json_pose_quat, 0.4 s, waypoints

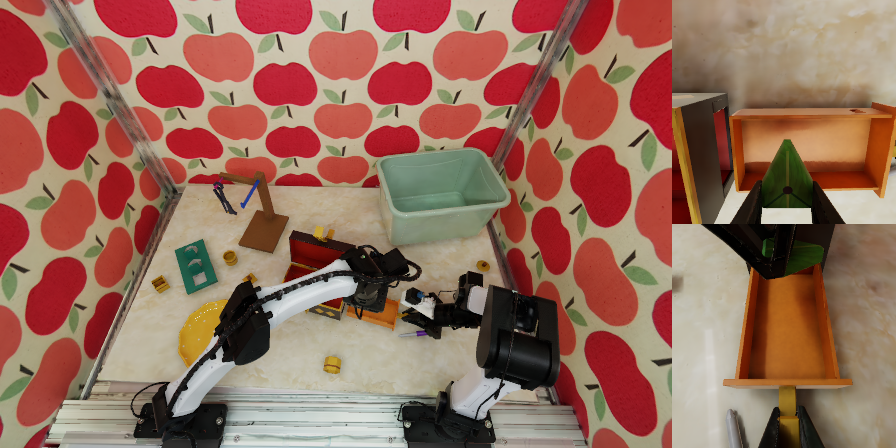R 248 -241 31, 20 75 -63, 96 -27 -2, 14. L 270 -128 73, 18 -7 -98, -27 -96 2, 33. Camera -87 -64 885, 61 2 -79, 1 -100 -1
{"right": {"position": [0.248, -0.241, 0.031], "rotation": [0.267, -0.724, -0.540, -0.337], "gripper": 0.014}, "left": {"position": [0.270, -0.128, 0.073], "rotation": [0.023, 0.986, -0.133, 0.094], "gripper": 0.033}}

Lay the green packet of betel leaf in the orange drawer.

{"right": {"rotation": [0.268, -0.724, -0.539, -0.337], "gripper": 0.000}, "left": {"position": [0.270, -0.126, 0.061], "rotation": [0.014, 0.986, -0.141, 0.083], "gripper": 0.000}}
